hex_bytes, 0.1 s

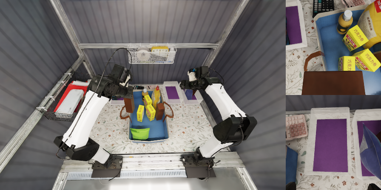R 342 531 529, -7 75 65, 100 8 2, 82. L -96 437 375, 16 81 56, 98 -6 -19, 41. Camera 797, -1 77 63, 100 1 0

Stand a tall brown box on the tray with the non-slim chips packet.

7DA7897E98047F37FB1458587B283E81B82F7F79C9
